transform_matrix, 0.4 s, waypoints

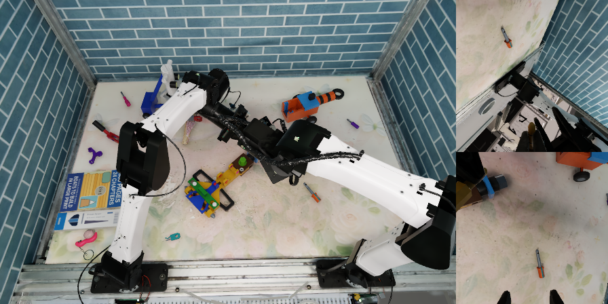R 245 -116 199, 47 -20 -86, 33 -86 38, 32. L 327 -44 181, -43 -81 -40, 31 -54 78, 5. Camera -100 31 833, 51 0 -86, -2 -100 -1
right matrix: 0.820 0.329 0.468 0.245 0.461 -0.864 -0.201 -0.116 0.338 0.380 -0.861 0.199; gripper: 0.032
left matrix: 0.849 0.306 -0.430 0.327 -0.216 -0.543 -0.811 -0.044 -0.482 0.782 -0.396 0.181; gripper: 0.005

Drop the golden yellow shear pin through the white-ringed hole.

right matrix: 0.683 0.027 0.730 0.265 0.291 -0.927 -0.238 -0.074 0.670 0.375 -0.640 0.227
left matrix: 0.849 0.306 -0.430 0.327 -0.216 -0.543 -0.812 -0.045 -0.482 0.782 -0.395 0.182; gripper: 0.000
